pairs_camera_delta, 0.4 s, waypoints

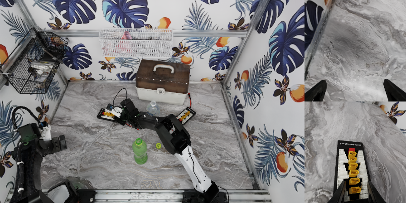R -225 79 1011, -73 -2 68, 35 -86 36, 36. L -476 216 816, -17 19 97, 94 -26 22, 92. Camera 885, 0 -62 -78

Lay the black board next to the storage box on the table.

R: position x=+9 y=-14 z=-29 rotation rx=-1.0 ry=+0.1 rz=-0.8 grip=+1 | L: position x=+0 y=+0 z=+0
